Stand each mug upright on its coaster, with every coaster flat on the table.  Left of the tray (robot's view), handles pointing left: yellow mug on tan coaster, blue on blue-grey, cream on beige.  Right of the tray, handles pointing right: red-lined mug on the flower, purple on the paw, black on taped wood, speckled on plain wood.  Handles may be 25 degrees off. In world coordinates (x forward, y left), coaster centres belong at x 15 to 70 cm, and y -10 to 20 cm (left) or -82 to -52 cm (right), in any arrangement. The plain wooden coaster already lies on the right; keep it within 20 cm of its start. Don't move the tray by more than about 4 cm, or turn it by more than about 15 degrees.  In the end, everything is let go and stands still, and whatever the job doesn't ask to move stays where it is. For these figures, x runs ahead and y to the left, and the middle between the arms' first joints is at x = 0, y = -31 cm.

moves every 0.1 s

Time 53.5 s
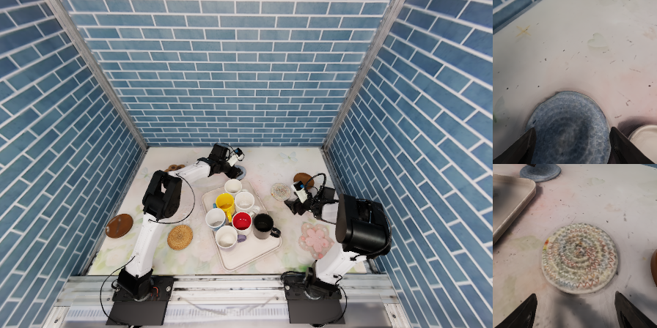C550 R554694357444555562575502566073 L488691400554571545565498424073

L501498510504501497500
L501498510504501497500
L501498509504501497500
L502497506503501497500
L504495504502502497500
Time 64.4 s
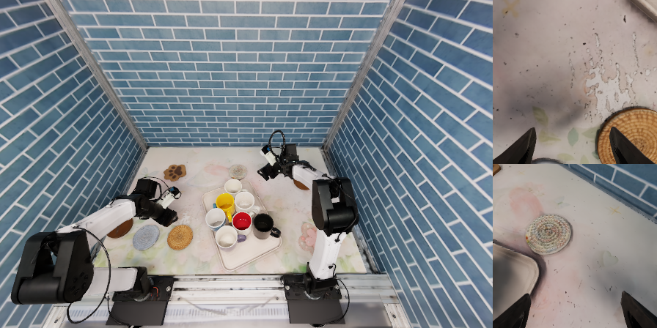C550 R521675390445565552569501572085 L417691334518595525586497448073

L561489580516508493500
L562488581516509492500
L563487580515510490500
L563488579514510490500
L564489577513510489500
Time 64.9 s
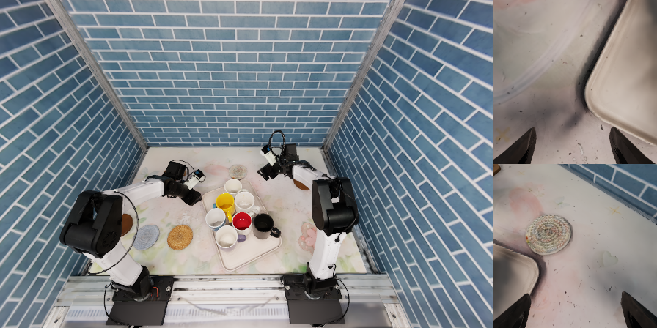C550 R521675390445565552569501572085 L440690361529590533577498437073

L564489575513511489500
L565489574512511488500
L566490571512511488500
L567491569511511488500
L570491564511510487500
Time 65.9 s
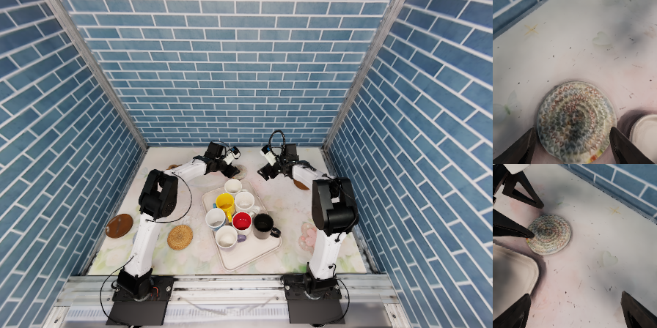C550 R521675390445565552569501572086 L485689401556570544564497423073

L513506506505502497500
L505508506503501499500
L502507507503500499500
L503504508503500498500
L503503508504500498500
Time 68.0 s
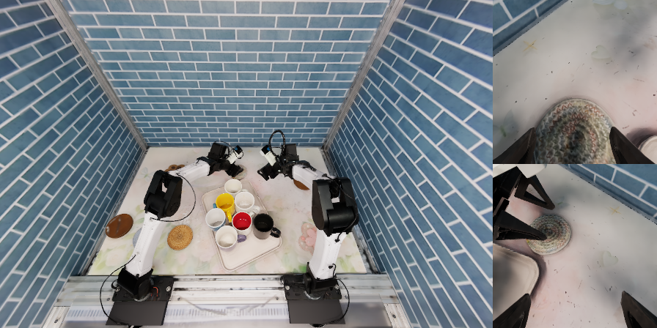C550 R521675390445565552569501572086 L489689404558566547563500422073

L515523508495499503500
L516528507493499504506
L519529504492500504506
L519525503494500503506
L517521502496500502500
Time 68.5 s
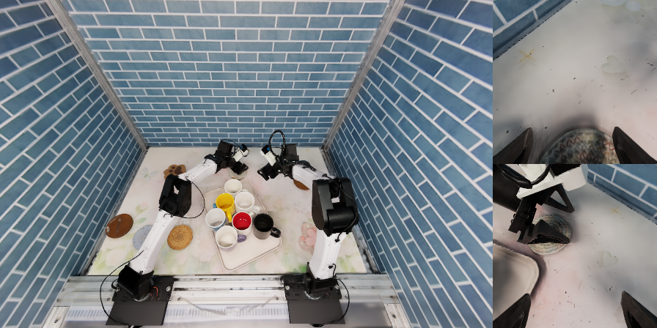C550 R521675390445565552569501572086 L496695413557567547563500423080

L511518500498500501500
L508516501500500500500
L504516498
L504514498
L496517491496500504500
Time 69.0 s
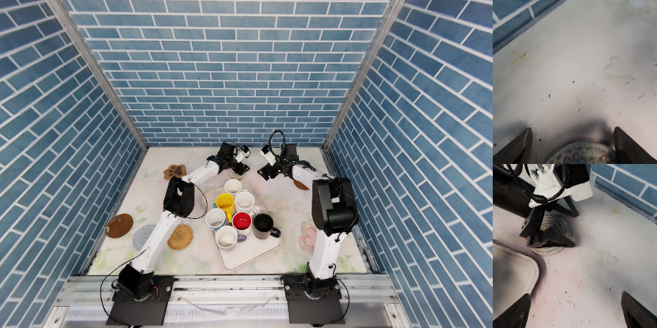C550 R521675390445565552569501572086 L497697414558566548563501423081

L487525484492500508500
L477527478489500511500
L469526473486501515500
L453536460479499522500
L438545452473498527500
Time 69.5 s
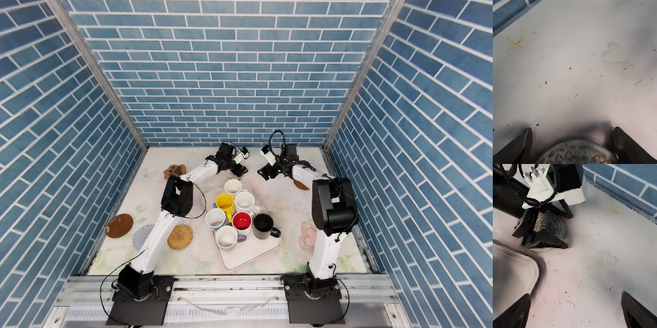C550 R521675390445565552569501572086 L494699410554572543562500422081

L437540453474498526495
L441535457477498524495
L445533458478499522495
L446531458479499521500
L447529458480499520500
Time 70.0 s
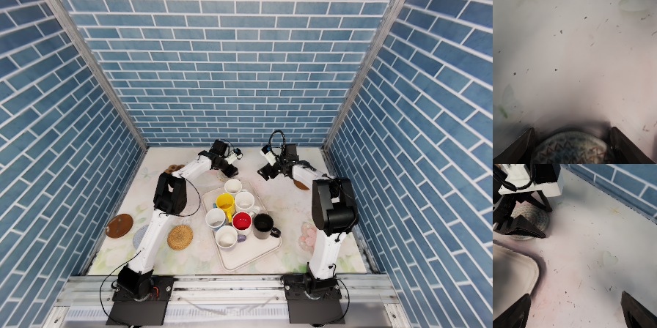C550 R521675390445565552569501572086 L480699405543583535563500423075

L446527458480498520500
L447525459481498519500
L448523460482498519500
L449521460483498518500
L450519461483498517500
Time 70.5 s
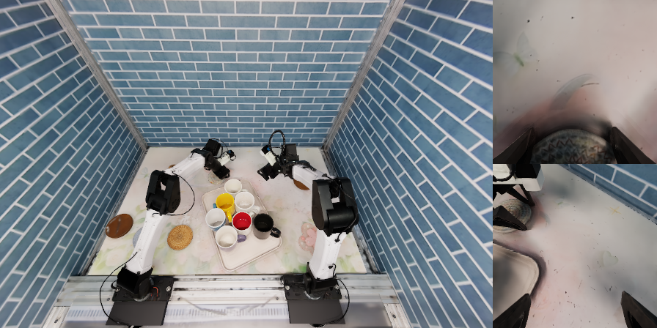C550 R521675390445565552569501572086 L468699400533590529565501424075

L451517462484498515500
L452516463485497514500
L453514463486497513500
L455513464487497512500
L456512465489497511500
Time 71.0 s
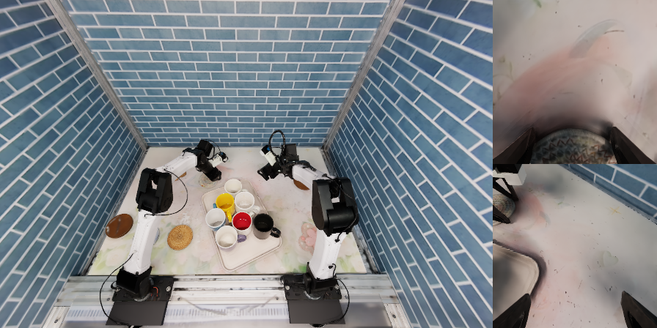C550 R521675390445565552569501572086 L456699395526593524568500427075

L458511465490497510500
L460510464491497509500
L462509464492497508500
L464509462492497507500
L465508461493498506500
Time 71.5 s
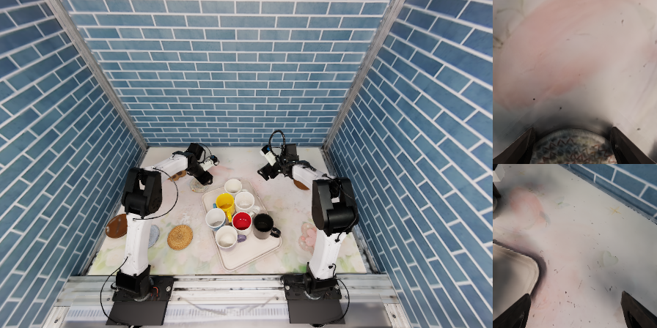C550 R521675390445565552569501572086 L444699388522595523572500430075

L467508460493498506500
L468508458494498506500
L469508458494498505500
L470508456494498505500
L470508457493499505500
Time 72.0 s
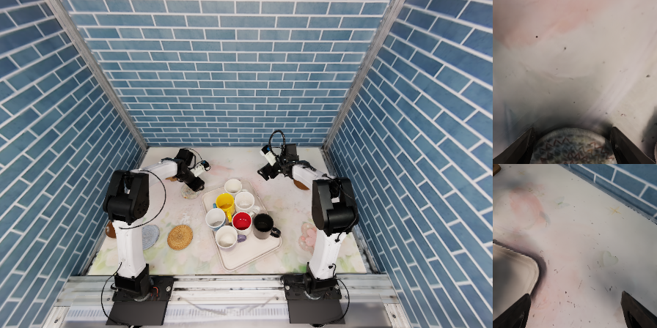C550 R521675390445565552569501572086 L434699378520595523574501433075

L471508456493499505500
L471508455493500504500
L471508454493500504500
L472508453493500504500
L473508454493500504500
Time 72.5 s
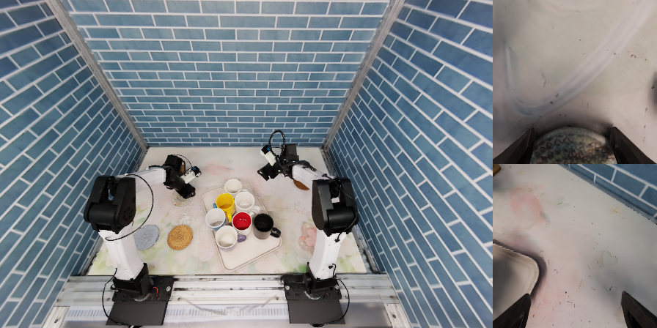C550 R521675390445565552569501572086 L425699368518596524576502435075

L474508453493500503500
L474508453493501503500
L475508452493501503500
L476508452493501503500
L480507457494501502500
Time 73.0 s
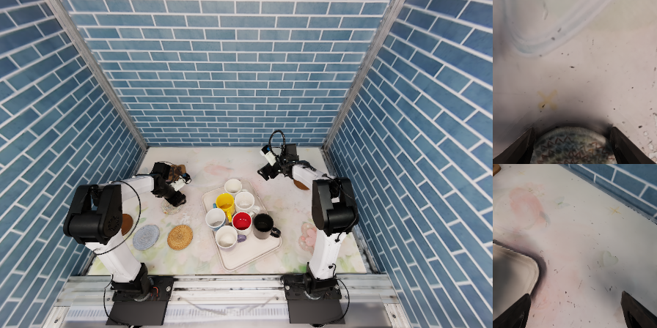C550 R521675390445565552569501572086 L415699357516596524578502437075

L483506461494501501500
L489506468495501501500
L493505472495501500500
L497505475494501500500
L498506476493500501500
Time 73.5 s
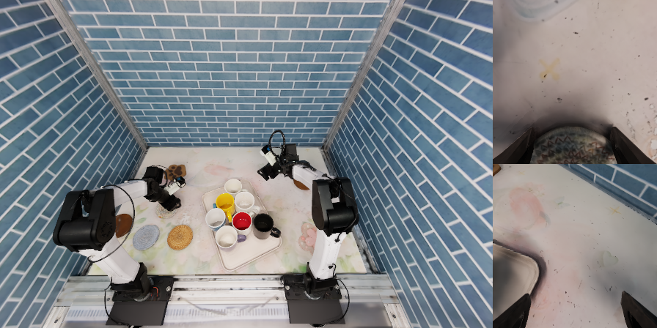C550 R521675390445565552569501572086 L411699353516596525578503438075

L501502476492500500500
L503498476491500499500
L503490475490500500500
L502481476491500500500
L501473485495504498500
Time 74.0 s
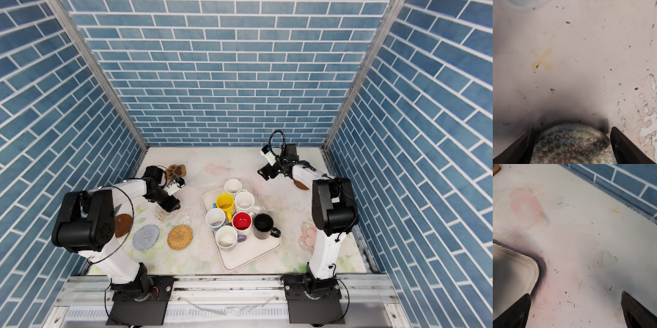C550 R521675390445565552569501572086 L411697351516597520578500438075

L499469492498507496500
L491476521512517488500
L484483546524527481500
L477491555526528474511
L477498555524528469511
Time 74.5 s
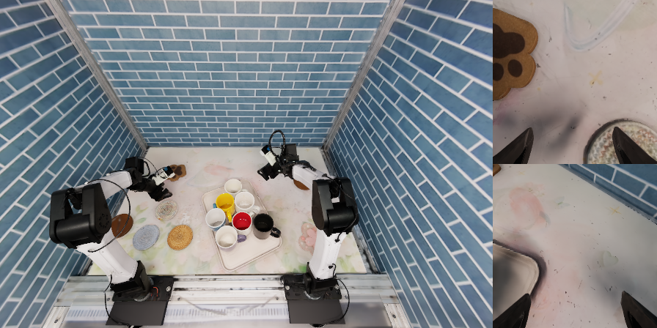C550 R521675390445565552569501572086 L399690367534587536568503427082

L481496547519526465513
L484490542516524462507
L487490533509520466505
L491493524503517469500
L497504513500510480500
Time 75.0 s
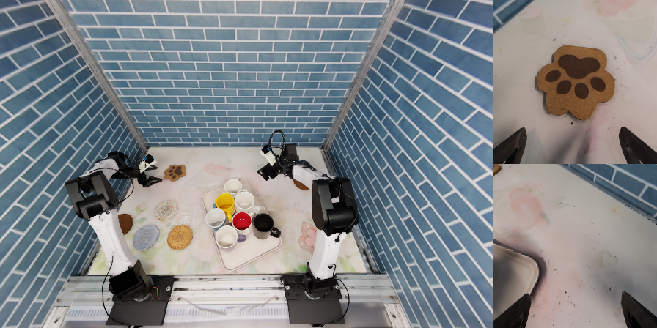C550 R521675390445565552569501572086 L380691391564564542552505415092

L499513508498504489500
L509511495495502492500
L511504495496501493500
L512501493496501493500
L513501492496501493500
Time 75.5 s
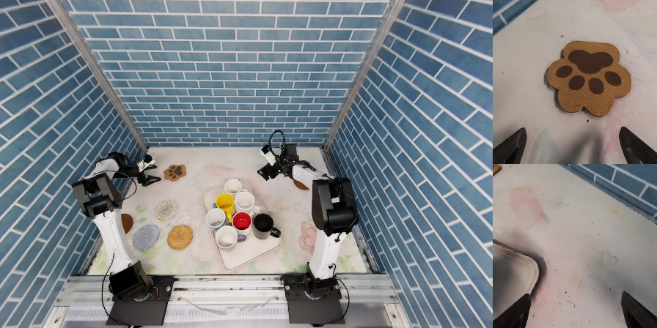C550 R521675390445565552569501572086 L378694394566562542551504414092

L512501492496501493500
L513501491496501493500
L512501491496501493500
L511502492496501494500
L508500495497501496500
L505500497498501498500
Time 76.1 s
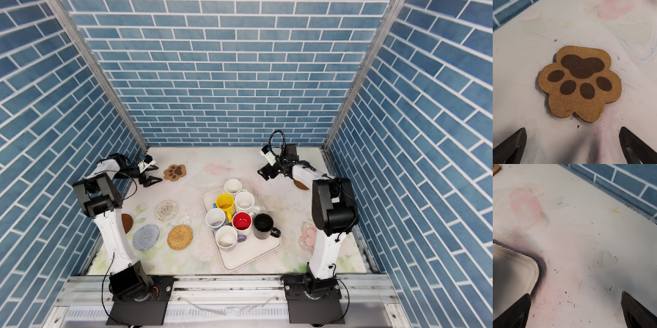C550 R521675390445565552569501572086 L381694392570560540550499414092

L502501498
hold
L499501501
L499501501
L498501501
L498501501
L499501501
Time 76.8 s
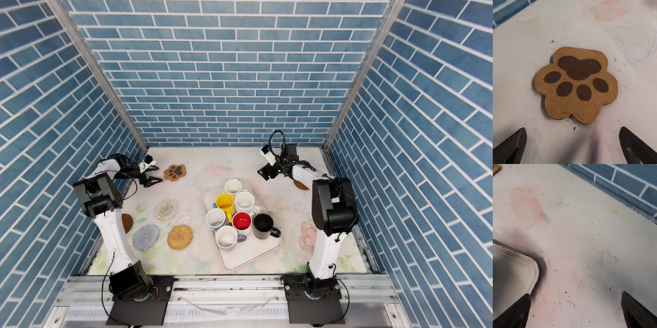C550 R521675390445565552569501572086 L382694391570560539550498413092

L499501501
L498500501
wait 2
L500503504503499502500
L502507508506499503500
L503513503504499502500
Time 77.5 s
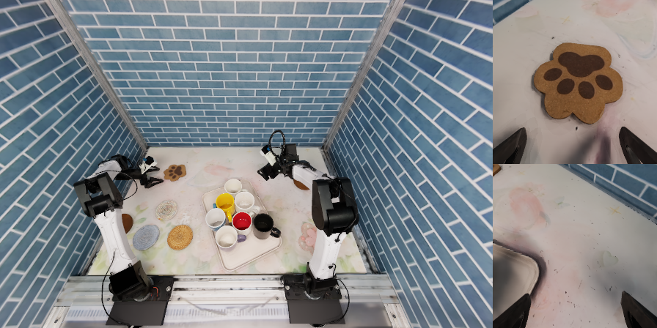C550 R521675390445565552569501572086 L382697392570560540550499413092

L505511499502500501500
L503508501
L501512499
L500517499
L500521498499500503500
